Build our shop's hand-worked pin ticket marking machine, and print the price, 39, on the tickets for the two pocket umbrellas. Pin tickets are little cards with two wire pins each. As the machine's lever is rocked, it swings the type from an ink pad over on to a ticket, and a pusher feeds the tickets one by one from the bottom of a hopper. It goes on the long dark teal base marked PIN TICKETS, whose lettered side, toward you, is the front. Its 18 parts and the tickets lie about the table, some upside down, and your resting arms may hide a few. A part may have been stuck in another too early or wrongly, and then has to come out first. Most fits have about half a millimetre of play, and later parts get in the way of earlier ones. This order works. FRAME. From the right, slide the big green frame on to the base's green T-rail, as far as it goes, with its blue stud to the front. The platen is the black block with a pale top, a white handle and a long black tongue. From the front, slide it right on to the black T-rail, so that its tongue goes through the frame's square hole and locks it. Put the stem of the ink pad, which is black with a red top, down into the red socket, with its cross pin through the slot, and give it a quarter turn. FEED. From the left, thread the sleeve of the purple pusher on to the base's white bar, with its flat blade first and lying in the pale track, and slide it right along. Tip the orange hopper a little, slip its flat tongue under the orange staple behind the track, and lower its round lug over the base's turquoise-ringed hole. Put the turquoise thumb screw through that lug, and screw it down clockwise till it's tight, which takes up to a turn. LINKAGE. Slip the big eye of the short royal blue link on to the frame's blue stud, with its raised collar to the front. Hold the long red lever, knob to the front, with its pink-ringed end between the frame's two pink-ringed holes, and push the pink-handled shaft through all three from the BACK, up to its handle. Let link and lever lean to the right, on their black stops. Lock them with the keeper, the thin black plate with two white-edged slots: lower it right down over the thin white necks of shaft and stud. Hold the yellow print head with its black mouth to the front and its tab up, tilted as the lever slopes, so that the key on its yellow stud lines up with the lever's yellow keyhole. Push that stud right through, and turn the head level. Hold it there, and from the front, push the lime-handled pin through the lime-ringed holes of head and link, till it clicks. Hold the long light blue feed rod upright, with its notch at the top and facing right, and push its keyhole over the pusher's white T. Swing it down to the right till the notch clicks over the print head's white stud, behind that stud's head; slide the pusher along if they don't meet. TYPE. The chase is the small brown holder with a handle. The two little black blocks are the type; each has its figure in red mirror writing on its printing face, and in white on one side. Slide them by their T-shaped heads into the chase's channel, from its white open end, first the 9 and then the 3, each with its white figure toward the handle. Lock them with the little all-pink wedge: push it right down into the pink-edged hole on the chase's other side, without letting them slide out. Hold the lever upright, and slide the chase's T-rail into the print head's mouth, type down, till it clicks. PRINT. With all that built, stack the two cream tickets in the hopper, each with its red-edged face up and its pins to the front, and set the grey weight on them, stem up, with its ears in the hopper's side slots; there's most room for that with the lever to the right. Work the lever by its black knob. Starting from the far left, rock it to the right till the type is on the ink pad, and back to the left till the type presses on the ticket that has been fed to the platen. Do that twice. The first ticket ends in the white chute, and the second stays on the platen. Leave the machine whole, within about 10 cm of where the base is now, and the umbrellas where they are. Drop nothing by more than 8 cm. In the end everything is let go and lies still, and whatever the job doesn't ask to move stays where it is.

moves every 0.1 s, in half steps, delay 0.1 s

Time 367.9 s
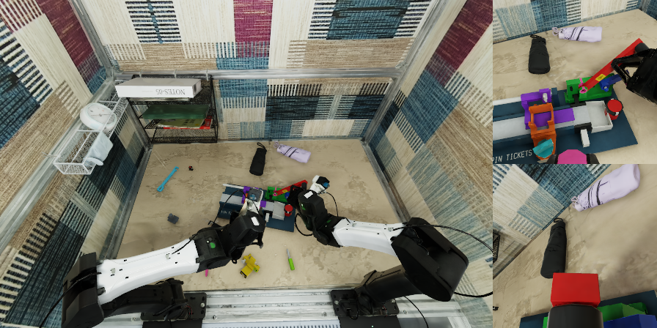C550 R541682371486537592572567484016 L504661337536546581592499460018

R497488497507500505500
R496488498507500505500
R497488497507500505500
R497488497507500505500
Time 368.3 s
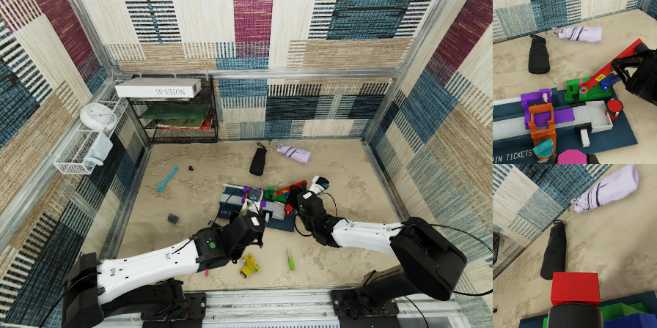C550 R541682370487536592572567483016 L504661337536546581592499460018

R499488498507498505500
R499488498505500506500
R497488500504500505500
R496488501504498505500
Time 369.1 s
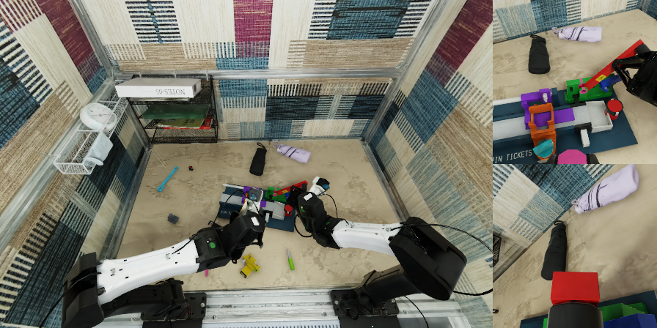C550 R541682370487535593572568484016 L504661337536546581592499460018

R498488501
R498490501
R498492501
R497490500
R494488500505500503500
R496488501
R497488500
R496490501
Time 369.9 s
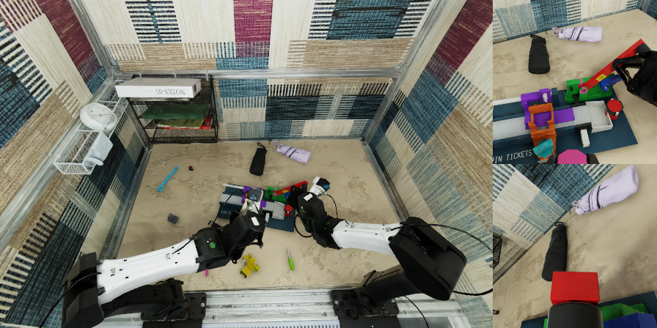C550 R541682370487535593571568484016 L504661337536546581592499460018

R496490501
R496490501
R496492501
R497492503
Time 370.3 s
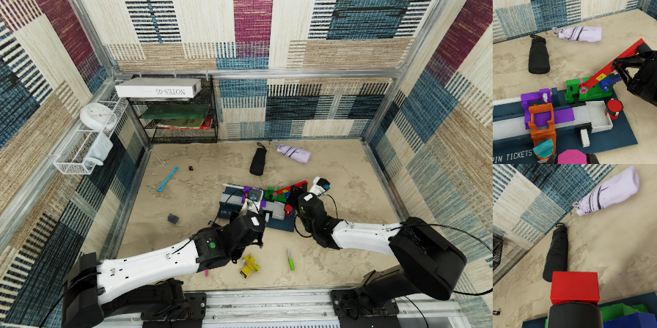C550 R541681370487534593571569485016 L504661337536546581592499460018

R498494501
R498496501
R498496501
R498496501
R498496501
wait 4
R500498503501498502500
hold
hold
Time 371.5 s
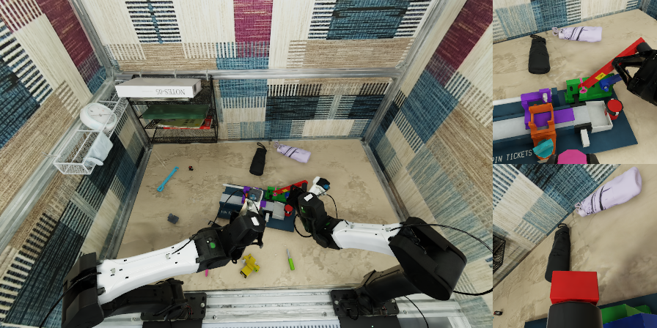C550 R541680370487533594571569486016 L504661337536546581592499460018

hold
hold
R500504497
R500504497
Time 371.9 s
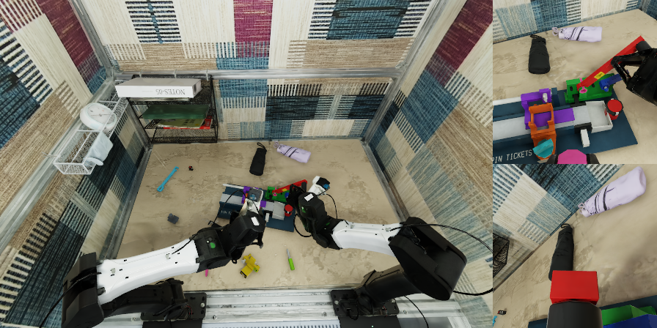C550 R540680370486532594570570487016 L504661337536546581592499460018

R502506499
R502506499
R502506499
R502506499
R502506499
R502506499
R502506499
R502506499 L496478498502500493500
R502506499 L492454496505500488500
R502504499 L482418491511500475500
R502504499 L474388485513502466500
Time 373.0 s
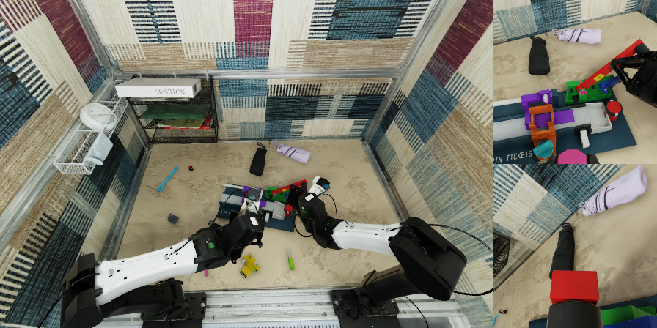C550 R540680370485532594570570487016 L503657337538543582591496460018

R502504499 L477364488512504461500
R502504499 L486356493509508461500
R502504499 L523376518496512474500
L550406541486514486500
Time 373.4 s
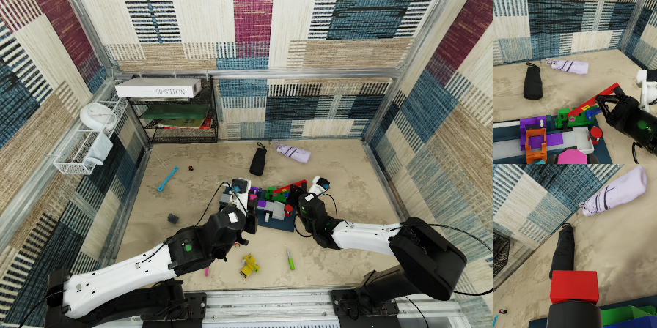C550 R540680370485532594570570487016 L500636336547529583588481457018

L569450557477514498500
L578492555471516506500
L571522547469518510500
L560514546471516506500
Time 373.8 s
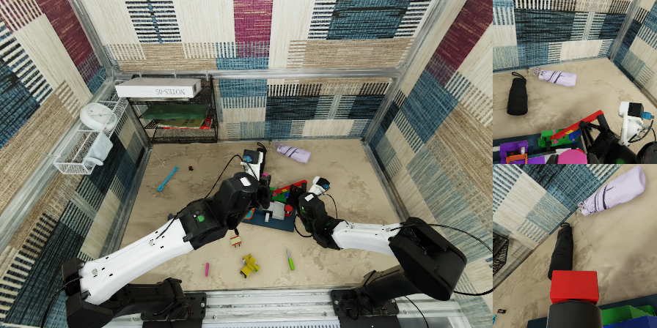C550 R540680370485532593570570487016 L512631347550539578587478456018

L555502550473514499500
L555506556473512499500
L552520558472510500500
L550528560469510500500
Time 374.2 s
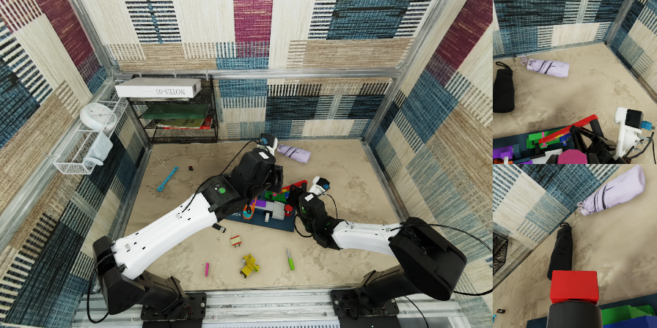C550 R540680370485533593570570487016 L521632358552548571586474455018

L546534561469510500500
L528522536477508498500
L523528536476508497500
L524530540475508495500
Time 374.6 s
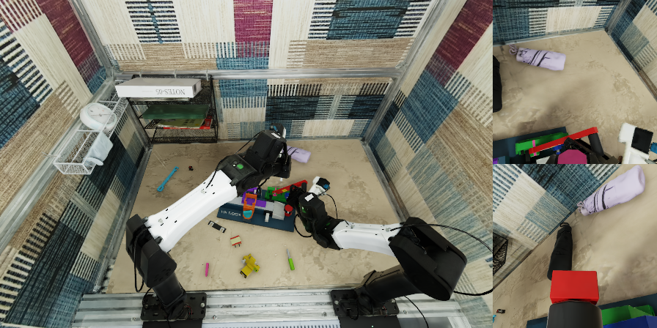C550 R540680370485533593570570487016 L526638367553558563585470457018

L530532561474506494500
L522530544479504497500
L517542538476506497500
L514542541473506496500
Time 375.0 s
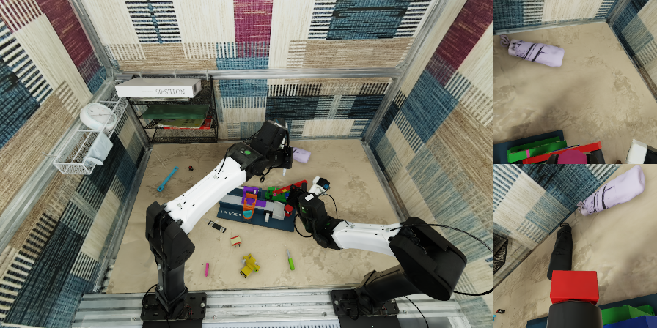C550 R540680370486533593570570487016 L530643376554563556584465459018

L515544558472504492500
L509538545476502494500
L504552536475504495500
L504552533474504494500
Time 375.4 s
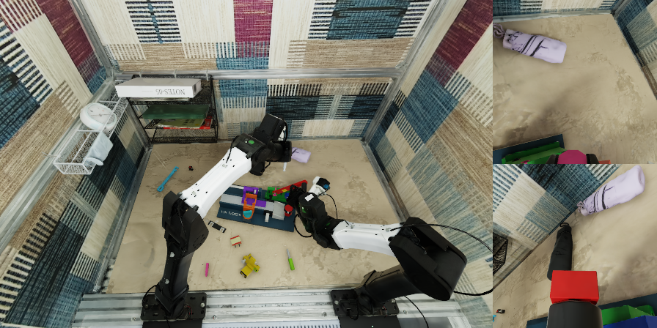C550 R541680370486533593570570487016 L532650385555568549583459463018

L506552550474504491500
L500544540478502492500
L497558534475502495500
L496564527475502495500
